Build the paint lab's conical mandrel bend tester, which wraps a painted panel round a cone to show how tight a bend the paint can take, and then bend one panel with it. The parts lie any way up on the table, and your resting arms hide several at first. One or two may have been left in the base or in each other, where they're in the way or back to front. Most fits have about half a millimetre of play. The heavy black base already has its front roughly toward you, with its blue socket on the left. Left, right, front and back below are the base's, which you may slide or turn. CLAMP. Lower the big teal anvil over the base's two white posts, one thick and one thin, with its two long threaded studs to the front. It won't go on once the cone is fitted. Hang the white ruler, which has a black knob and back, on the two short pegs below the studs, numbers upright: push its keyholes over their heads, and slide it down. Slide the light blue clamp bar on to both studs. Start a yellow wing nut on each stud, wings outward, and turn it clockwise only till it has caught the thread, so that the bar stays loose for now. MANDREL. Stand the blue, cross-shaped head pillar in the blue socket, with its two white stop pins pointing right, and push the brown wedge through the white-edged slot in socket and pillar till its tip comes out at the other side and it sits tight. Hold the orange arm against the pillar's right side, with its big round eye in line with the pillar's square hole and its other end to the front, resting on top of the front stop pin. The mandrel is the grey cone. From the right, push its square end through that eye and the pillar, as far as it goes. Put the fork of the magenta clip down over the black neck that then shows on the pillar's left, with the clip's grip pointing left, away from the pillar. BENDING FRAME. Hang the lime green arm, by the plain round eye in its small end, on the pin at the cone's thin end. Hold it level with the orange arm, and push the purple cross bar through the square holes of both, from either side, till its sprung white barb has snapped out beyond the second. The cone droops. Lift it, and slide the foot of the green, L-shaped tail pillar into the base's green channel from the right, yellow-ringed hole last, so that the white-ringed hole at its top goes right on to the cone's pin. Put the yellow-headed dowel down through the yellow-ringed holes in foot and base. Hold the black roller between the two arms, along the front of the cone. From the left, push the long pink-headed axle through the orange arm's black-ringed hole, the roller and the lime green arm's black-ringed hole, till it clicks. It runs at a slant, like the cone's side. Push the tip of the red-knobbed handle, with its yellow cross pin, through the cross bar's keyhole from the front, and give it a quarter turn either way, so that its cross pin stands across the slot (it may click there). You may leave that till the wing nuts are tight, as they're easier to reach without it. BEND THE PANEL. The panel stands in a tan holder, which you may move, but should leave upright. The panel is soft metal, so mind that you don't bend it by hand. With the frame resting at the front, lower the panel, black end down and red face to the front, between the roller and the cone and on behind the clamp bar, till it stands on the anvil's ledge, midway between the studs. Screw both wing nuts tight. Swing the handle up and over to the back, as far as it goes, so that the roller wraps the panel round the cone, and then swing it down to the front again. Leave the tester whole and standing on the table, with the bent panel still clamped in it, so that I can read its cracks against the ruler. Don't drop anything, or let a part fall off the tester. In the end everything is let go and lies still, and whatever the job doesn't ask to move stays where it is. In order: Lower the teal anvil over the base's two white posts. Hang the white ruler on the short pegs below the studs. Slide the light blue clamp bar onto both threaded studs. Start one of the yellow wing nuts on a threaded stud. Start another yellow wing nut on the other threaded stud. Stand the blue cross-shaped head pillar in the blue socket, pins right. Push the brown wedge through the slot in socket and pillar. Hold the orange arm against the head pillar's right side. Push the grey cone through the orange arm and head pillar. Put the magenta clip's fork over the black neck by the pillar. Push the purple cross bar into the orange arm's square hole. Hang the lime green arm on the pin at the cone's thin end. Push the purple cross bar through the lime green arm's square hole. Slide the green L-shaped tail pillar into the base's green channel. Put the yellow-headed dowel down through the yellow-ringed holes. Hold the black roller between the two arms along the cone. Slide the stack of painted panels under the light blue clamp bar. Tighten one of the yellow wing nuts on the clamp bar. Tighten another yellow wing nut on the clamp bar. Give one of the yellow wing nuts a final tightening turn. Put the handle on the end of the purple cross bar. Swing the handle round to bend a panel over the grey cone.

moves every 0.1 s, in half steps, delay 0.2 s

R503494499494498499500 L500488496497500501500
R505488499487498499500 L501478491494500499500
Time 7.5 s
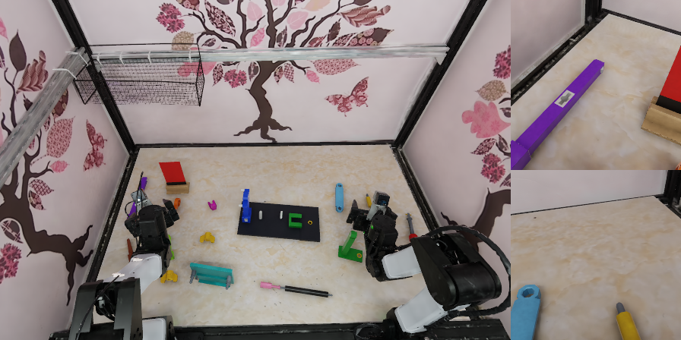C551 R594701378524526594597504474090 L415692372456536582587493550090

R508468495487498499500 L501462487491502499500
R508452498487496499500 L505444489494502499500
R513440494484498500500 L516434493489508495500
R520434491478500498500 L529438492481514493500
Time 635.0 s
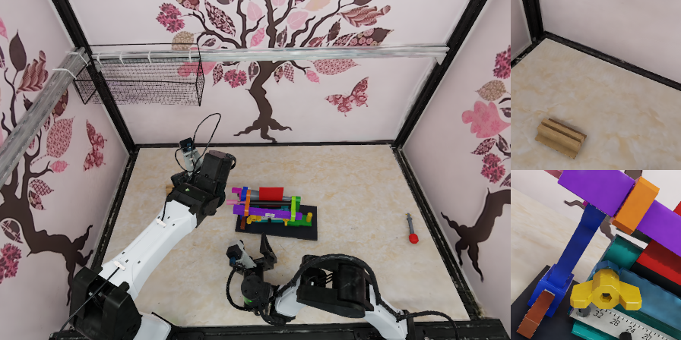C551 R497702349501500600588452499075 L455654381458543580587494549083

R505496522501508505500
R503496525501508505500
R503498523502506504500
R501500517502506504500
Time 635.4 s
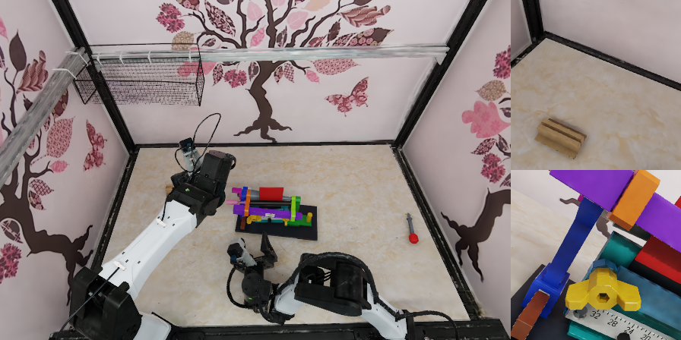C551 R498702351503500600588452498075 L455654381458543580587494549083

R503502511
R504500509501506503500
R504498509501506505500
R504498509501506505500
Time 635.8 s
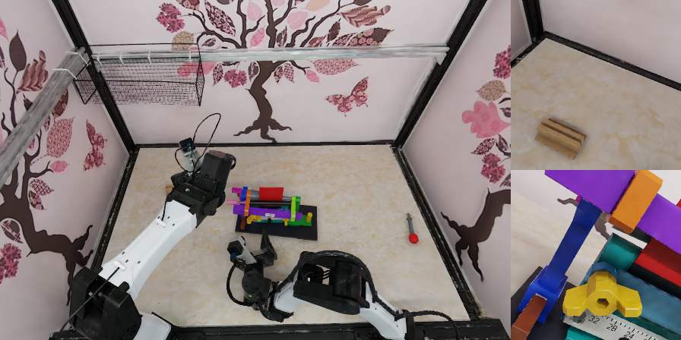C551 R498702352503500600588452497075 L455654381458543580587494549083

R504500509501506503500
R506500506
R505500503
hold
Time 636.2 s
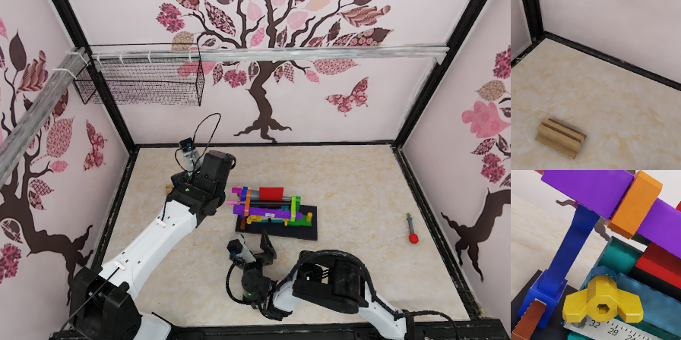C551 R498702353504499600589454496075 L455654381458543580587494549083

hold
hold
hold
hold
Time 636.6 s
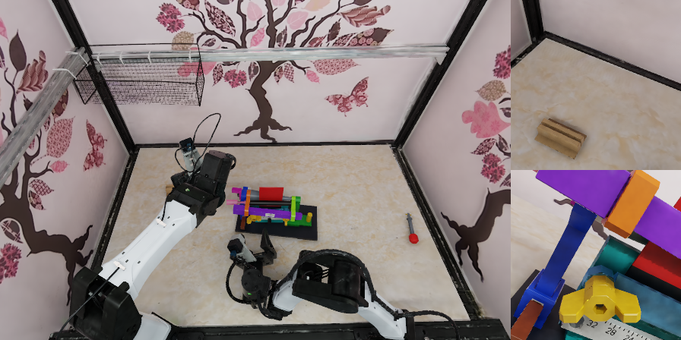C551 R498702353505499600588454495075 L455654381458543580587494549083

hold
R495500516498494499500
R490500531496488500500
R493500542497490501500
R493494545499494502500
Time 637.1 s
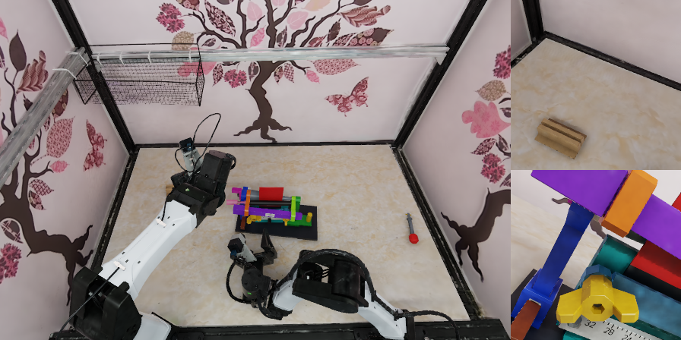C551 R499702354505500600588453495075 L455654381458543580587494549083

R491488527500494504500
R489492522500494504500
R491498518
R491496518
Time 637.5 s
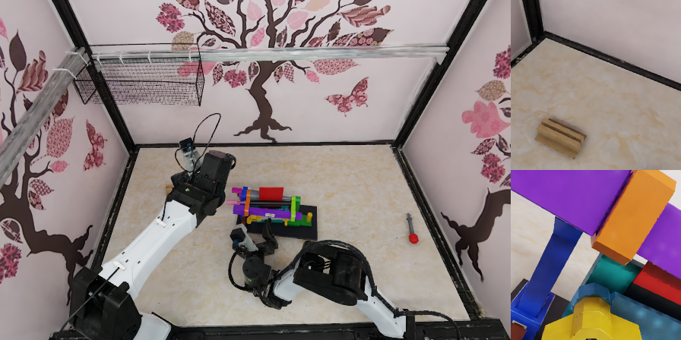C551 R500702361505500600588454495075 L455654381458543580587494549083

R493496519499498502500
R492498516
R493500515
R495504516
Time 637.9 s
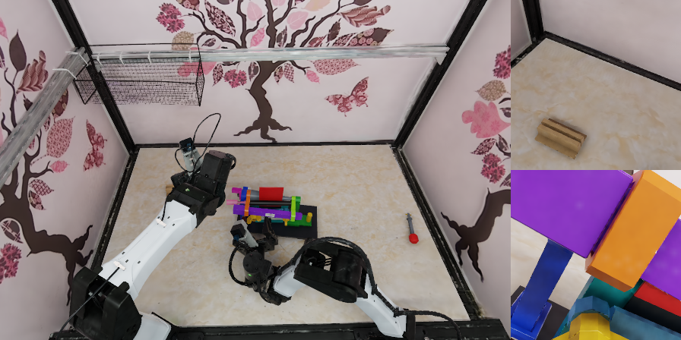C551 R500702364505500600589454495075 L455654381458543580587494549083

R497504517500498500500
R496504514
R493506507
R492504502
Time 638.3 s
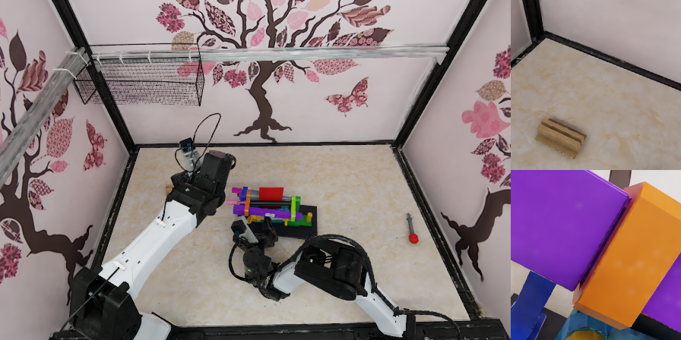C551 R500701367507500600589455494075 L455654381458543580587494549083

R491502499
R493500500
R493500500
R494500499
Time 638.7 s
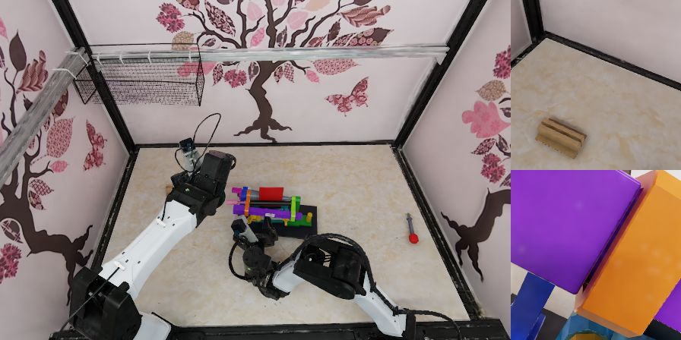C551 R500702368507500600589454494075 L455654381458543580587494549083

R496500500
hold
R498500499500498500460
R500500500500500500460
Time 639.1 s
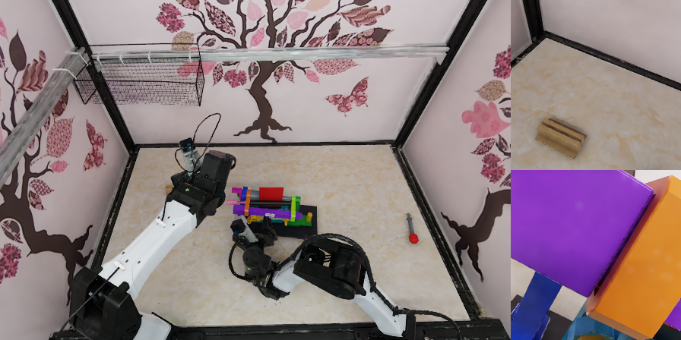C551 R499702368505500600589454496075 L455654381458543580587494549083

R500500500500500500460
R503498499500502500460
R503498499500502500460
R503498499500502500460
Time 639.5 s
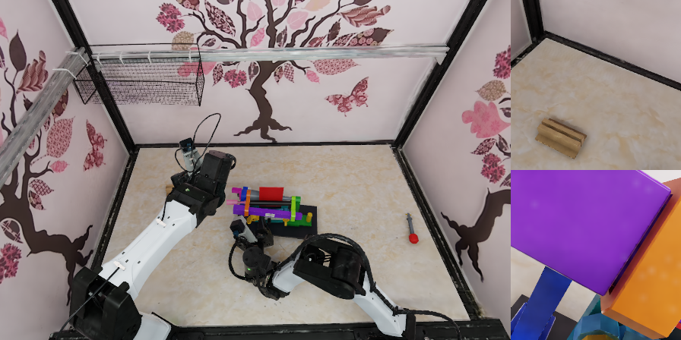C551 R499702368504501600589454497049 L455654381458543580587494549083

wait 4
R500498500501500514490
R500498500500500526490
R500498500501500540490
R500498500500500549490
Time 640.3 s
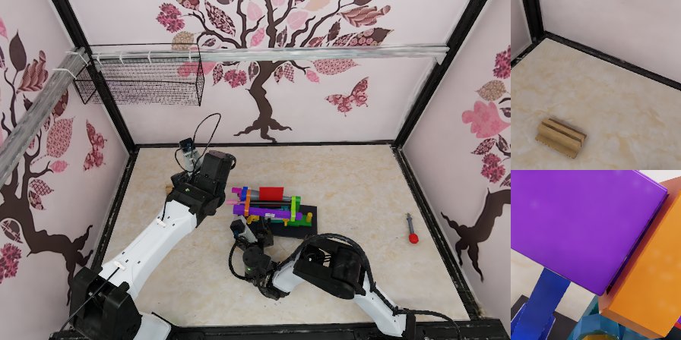C551 R499702368504501600590456497049 L455654381458543580587494549083

R500498500499500582490
R500498500500500612490
R500498500500500634490
R500498500500500645490
